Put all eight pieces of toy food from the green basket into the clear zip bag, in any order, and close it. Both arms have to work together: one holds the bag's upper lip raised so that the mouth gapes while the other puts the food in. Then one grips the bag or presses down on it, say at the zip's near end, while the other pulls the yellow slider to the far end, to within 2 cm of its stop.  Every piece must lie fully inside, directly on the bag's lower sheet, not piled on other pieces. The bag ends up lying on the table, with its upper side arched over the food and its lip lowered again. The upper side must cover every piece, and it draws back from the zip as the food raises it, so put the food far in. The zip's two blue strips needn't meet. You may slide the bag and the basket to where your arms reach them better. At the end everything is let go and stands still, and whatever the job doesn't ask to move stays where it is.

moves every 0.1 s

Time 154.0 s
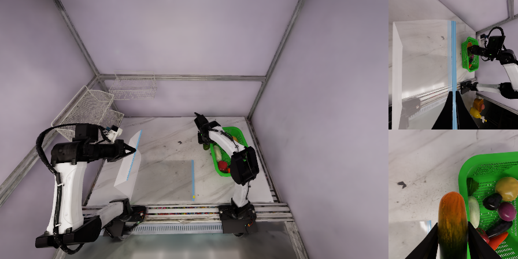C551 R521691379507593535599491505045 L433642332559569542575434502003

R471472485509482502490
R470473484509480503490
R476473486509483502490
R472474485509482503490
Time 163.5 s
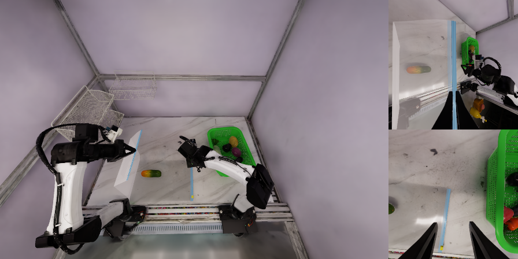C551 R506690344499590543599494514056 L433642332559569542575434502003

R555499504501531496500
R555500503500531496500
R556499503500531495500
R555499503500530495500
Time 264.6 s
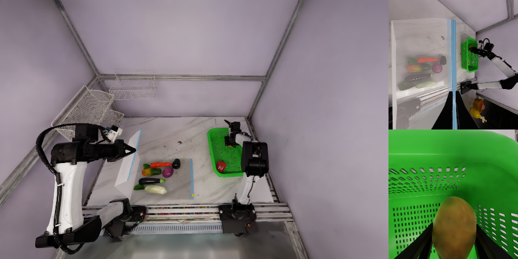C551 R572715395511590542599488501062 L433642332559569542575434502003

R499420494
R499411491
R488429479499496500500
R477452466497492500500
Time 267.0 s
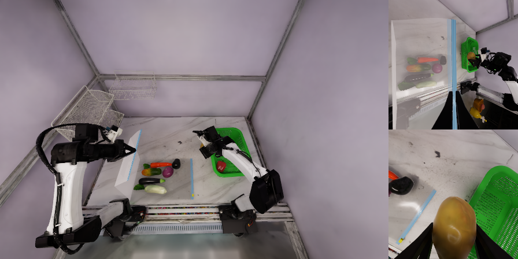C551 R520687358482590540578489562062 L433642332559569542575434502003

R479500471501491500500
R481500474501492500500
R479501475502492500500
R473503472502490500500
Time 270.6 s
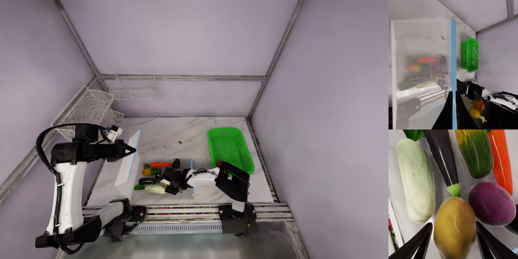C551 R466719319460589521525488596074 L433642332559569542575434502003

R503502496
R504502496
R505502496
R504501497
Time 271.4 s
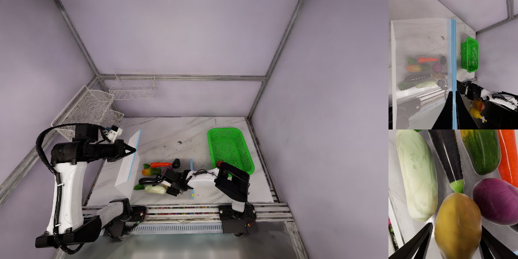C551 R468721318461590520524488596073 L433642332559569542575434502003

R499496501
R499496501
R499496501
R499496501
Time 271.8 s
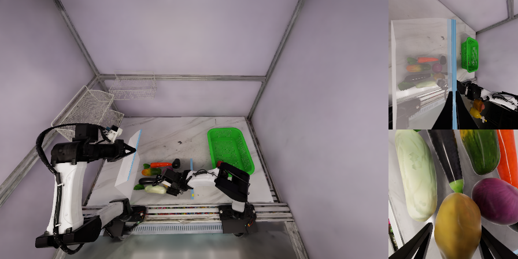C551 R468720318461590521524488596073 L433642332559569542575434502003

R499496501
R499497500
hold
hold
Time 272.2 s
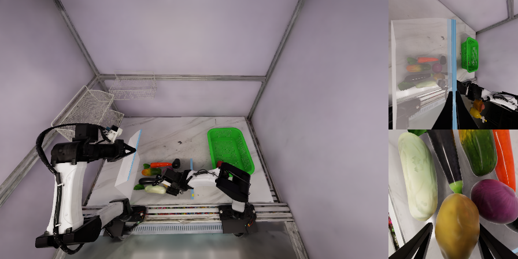C551 R467720318461590521524488596073 L433642332559569542575434502003

hold
R508483496
R516466492
R528455493497506498500
R538456496494513495500
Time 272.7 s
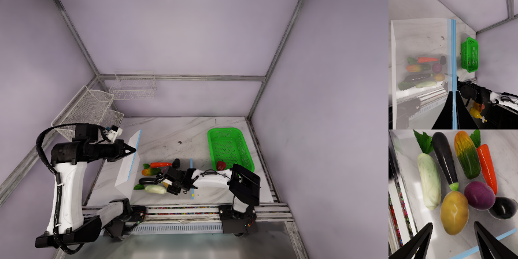C551 R470708317457588522527488596073 L433642332559569542575434502003

R545467501491519492500
R547473504489523490500
R550476507488525489500
R550476507488526490500
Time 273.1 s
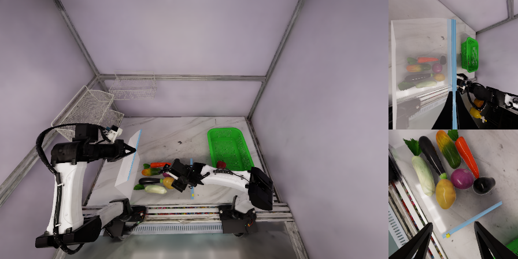C551 R482696318465591523546495589073 L433642332559569542575434502003

R551479508488525491500
R552483508488525492500
R539492504490518493500
R538497504490517494505
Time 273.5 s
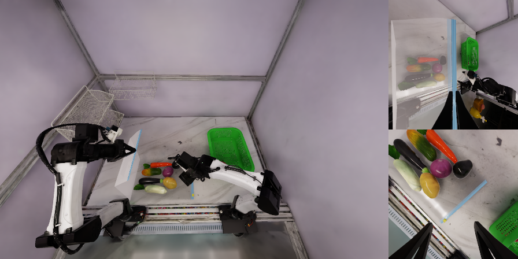C551 R495690322474594523565499576074 L433642332559569542575434502003

R539499506489518495505
R533499505490515496500
R536500506489516498500
R538502505488516498500
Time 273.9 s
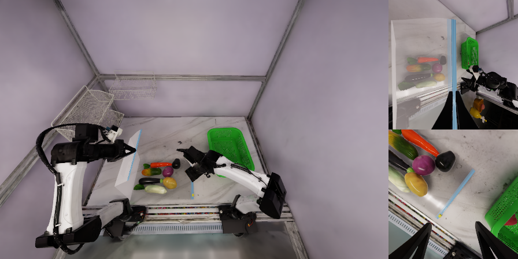C551 R505688327479595522578503563077 L433642332559569542575434502003

R532503502489513498500
R536505502488514498500
R537507501487515498500
R532508500488513498500
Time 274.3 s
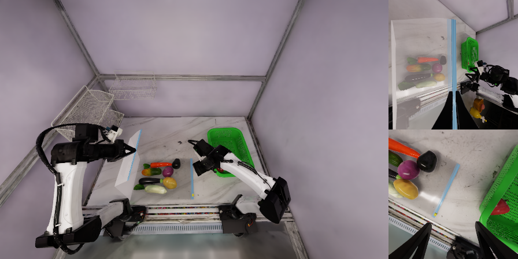C551 R516687332482596520588507547077 L433642332559569542575434502003

R535508501487514498500
R536508500486515500500
R531507499487512500500
R533506499488513501500
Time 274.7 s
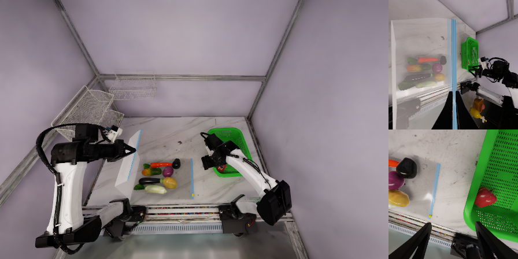C551 R527688336485598516595510529077 L433642332559569542575434502003

R533505499488513503500
R528505498489510503500
R530505500489511504500
R530504500488511505500
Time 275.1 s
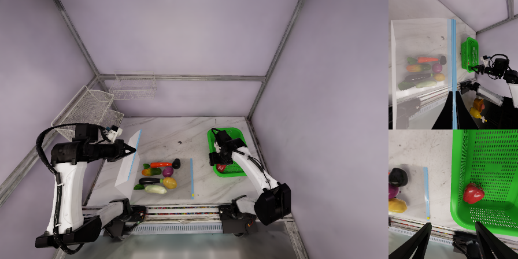C551 R537688339484598514598514512077 L433642332559569542575434502003

R525504499489509505500
R527504502488511506500
R527503504488511507500
R522503504489510506500
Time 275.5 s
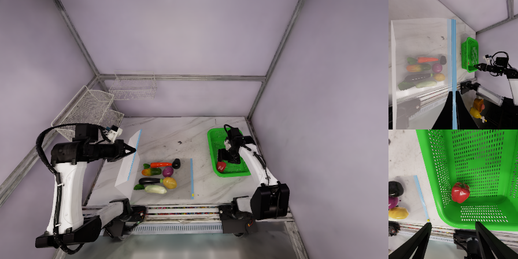C551 R549688342483598511598518493077 L433642332559569542575434502003

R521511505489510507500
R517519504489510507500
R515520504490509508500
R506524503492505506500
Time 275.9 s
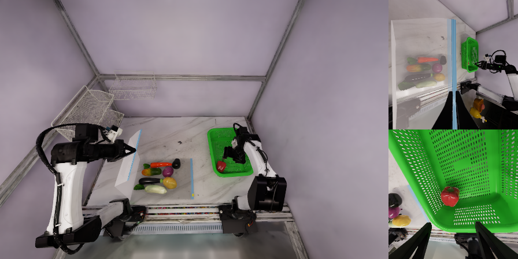C551 R556692345481598508596520479077 L433642332559569542575434502003

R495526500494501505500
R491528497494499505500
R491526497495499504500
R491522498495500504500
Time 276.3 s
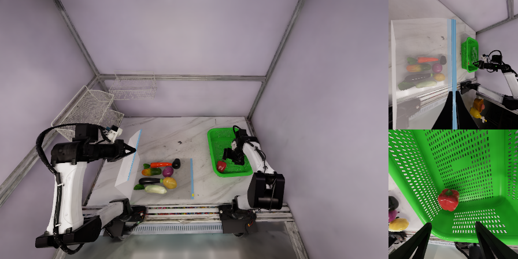C551 R556698346480598508595521479077 L433642332559569542575434502003

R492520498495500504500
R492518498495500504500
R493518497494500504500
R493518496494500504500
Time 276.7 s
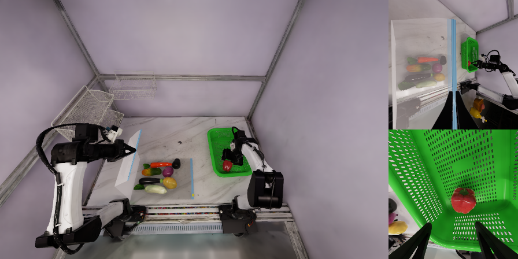C551 R555701347480598509595521478077 L433642332559569542575434502003

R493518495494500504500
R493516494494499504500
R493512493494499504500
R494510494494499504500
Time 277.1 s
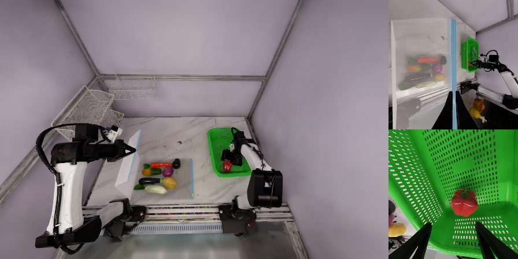C551 R555703347480598509595522478077 L433642332559569542575434502003

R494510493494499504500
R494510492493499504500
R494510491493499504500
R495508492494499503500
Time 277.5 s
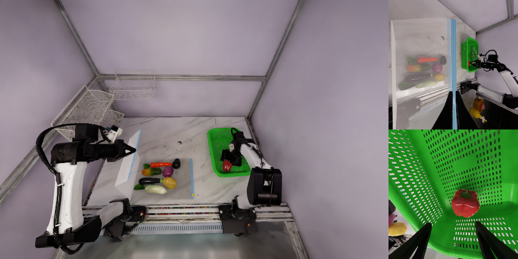C551 R554704347478597507595523478077 L433642332559569542575434502003

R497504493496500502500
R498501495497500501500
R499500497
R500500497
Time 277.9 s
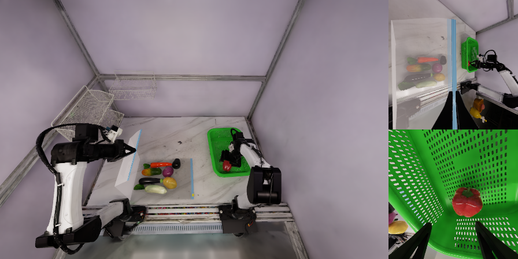C551 R554705346477597504594524477077 L433642332559569542575434502003

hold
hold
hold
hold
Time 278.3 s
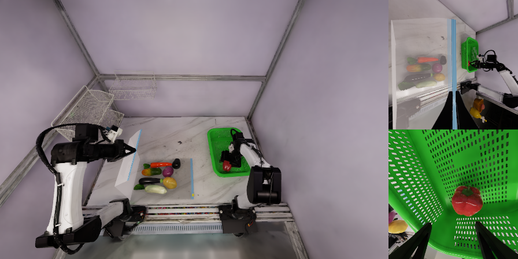C551 R553705345477597503594524477077 L433642332559569542575434502003

hold
R507494506500506497512
R513490510499512494512
R519494514498517491509
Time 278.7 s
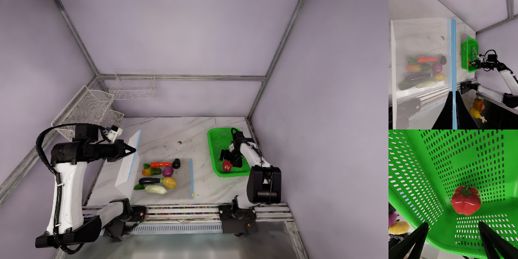C551 R554704346478598504594522472089 L433642332559569542575434502003

R524502515497519488500
R520517510497516490500
R516525508498512492500
R511520507501508494500
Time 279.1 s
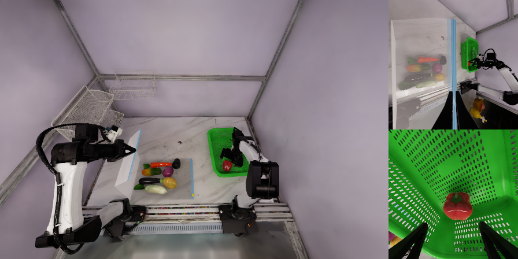C551 R558708348485599501590514460091 L433642332559569542575434502003

R508521506502505495500
R506519507502503496500
R505520506502502497500
R505516506502502497500
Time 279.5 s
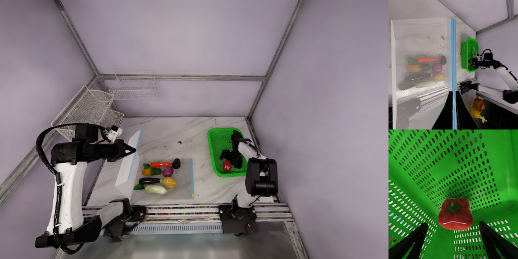C551 R558713349486599501589513457091 L433642332559569542575434502003

R504513505503502497500
R504511506503501497500
R504512505502501497500
R504513504501501497500
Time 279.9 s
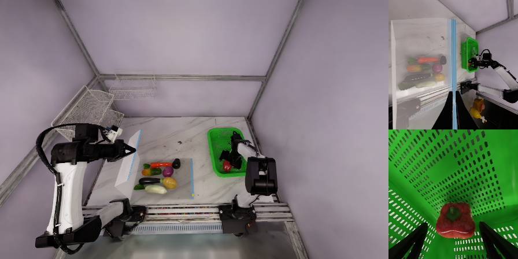C551 R558716349486599502589513456091 L433642332559569542575434502003

R503513503501501497500
R503513503501501497500
R503510503502500497500
R504507503502500497495
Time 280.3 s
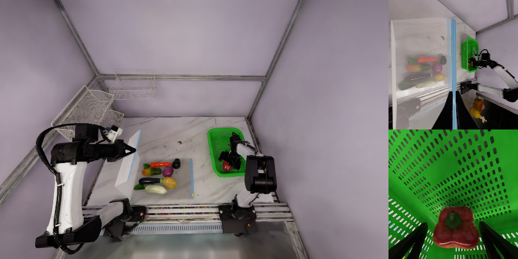C551 R558719349486599502589513456090 L433642332559569542575434502003

R504505503502501497495
R505504502501501497491
R505504502501501497491
R505504501501500497491
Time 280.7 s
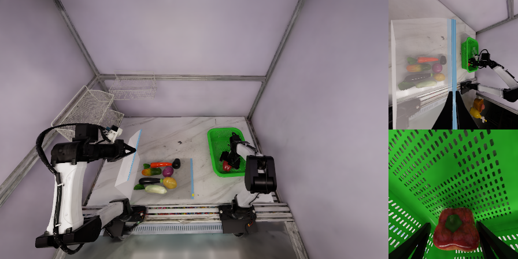C551 R558719350487599503589513456079 L433642332559569542575434502003

R504503501501500498491
R503502501500500499491
R502501501500500499491
R501500501500500500491
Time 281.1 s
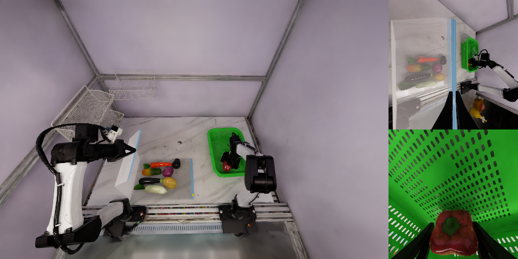C551 R559720350489599503589511456065 L433642332559569542575434502003

R500499501501500500491
R500499501501500500491
R499499501501500500491
R500499500500500500491
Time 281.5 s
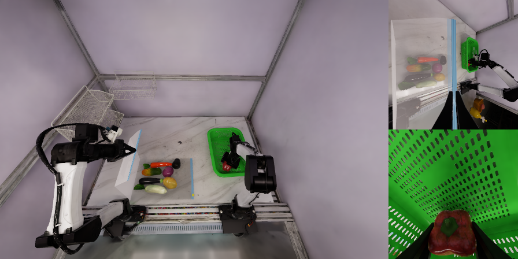C551 R559720350489599503589511456060 L433642332559569542575434502003

R500499500500500500491
R500499500500500500495
R500499500500500500495
R500499500500500500495
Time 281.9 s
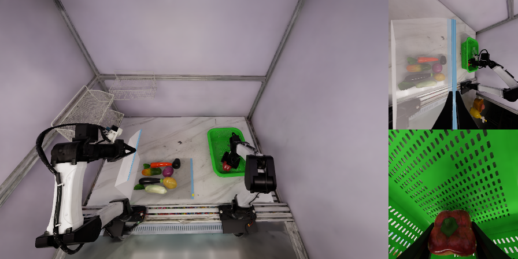C551 R559720350489599503589511456059 L433642332559569542575434502003

R500499500500500500506
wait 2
R500486500
R500472500
R500450501
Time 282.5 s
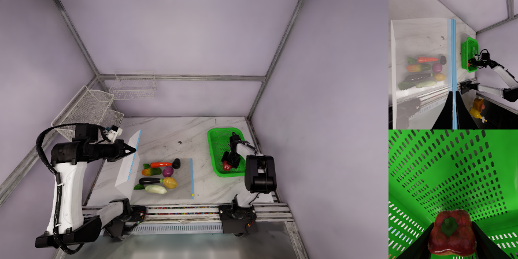C551 R559717350489599502589511456059 L433642332559569542575434502003

R500433502
R499424498
R499423491
R485444482495497500500
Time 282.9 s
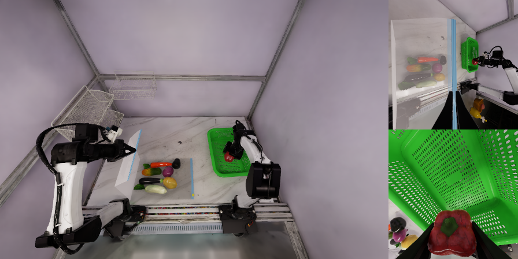C551 R558694355489599509589514457059 L433642332559569542575434502003

R472463476494494500500
R463478473494492500500
R460486476495491500500
R461488483498492500500
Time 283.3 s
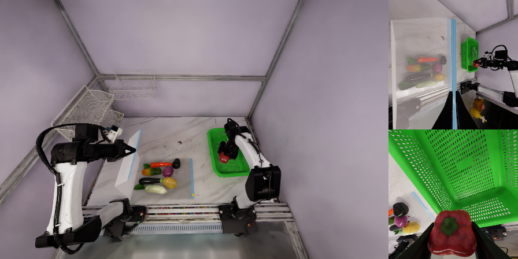C551 R546689349489599502594511467059 L433642332559569542575434502003

R459490486500493500500
R471491490501496501500
R471493492502496501500
R468494493502495501500
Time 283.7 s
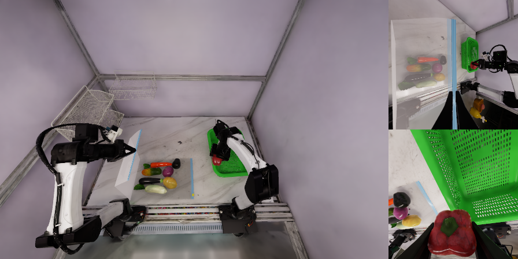C551 R535688345489599499596511475059 L433642332559569542575434502003

R460495491502493501500
R467495494502494501500
R468499497501495500500
R466504498501495500500
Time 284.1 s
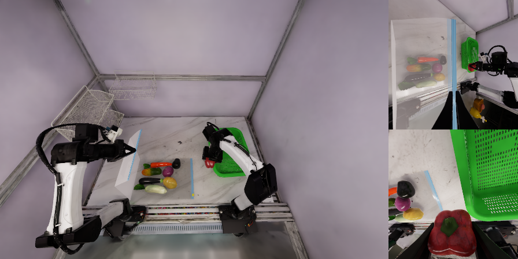C551 R524688341489599499598511485059 L433642332559569542575434502003

R459507497501493500500
R467505498501495501500
R467506500502495501500
R465509500502495501500
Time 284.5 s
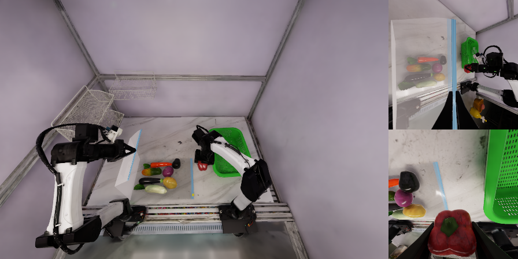C551 R513690338490599497599510494059 L433642332559569542575434502003

R458512498502493501500
R465510499502494501500
R466510500502494502500
R464510500503494502500
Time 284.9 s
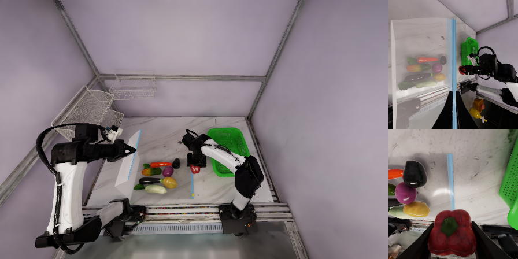C551 R503695335490599496599510503059 L433642332559569542575434502003

R458513499502492502500
R464511499502493502500
R465513500502494502500
R465515499502494502500
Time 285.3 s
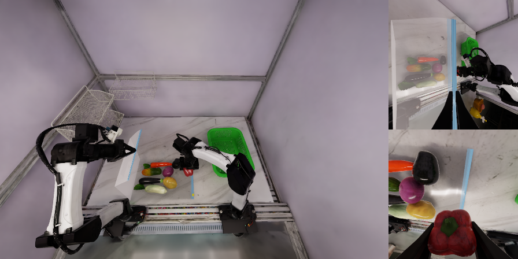C551 R492699333491599495599510512059 L433642332559569542575434502003

R459519498502493502500
R467516498501495501500
R475521501501497502500
R482523505
